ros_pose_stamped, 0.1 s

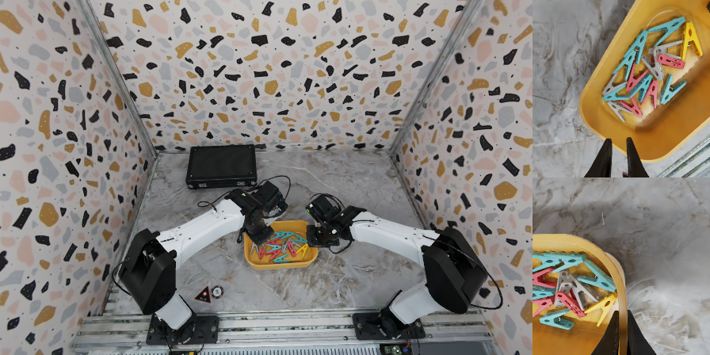R 251 -107 68, 23 17 -96, 4 -99 -16, 5. L 246 82 136, 21 -12 -97, -78 -62 -9, 16. Camera -134 80 879, 64 -3 -77, -2 -100 2
right_pose: {position: {x: 0.2506, y: -0.1072, z: 0.0681}, orientation: {x: -0.989, y: -0.012, z: -0.118, w: 0.084}}
right_gripper: {position: 0.0052}
left_pose: {position: {x: 0.2459, y: 0.0815, z: 0.1358}, orientation: {x: 0.892, y: -0.435, z: 0.123, w: 0.009}}
left_gripper: {position: 0.0161}

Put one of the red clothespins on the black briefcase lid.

right_pose: {position: {x: 0.2523, y: -0.1108, z: 0.0563}, orientation: {x: -0.986, y: 0.008, z: -0.144, w: 0.083}}
right_gripper: {position: 0.0000}
left_pose: {position: {x: 0.2225, y: 0.0625, z: 0.1253}, orientation: {x: 0.871, y: -0.486, z: 0.060, w: 0.035}}
left_gripper: {position: 0.0157}
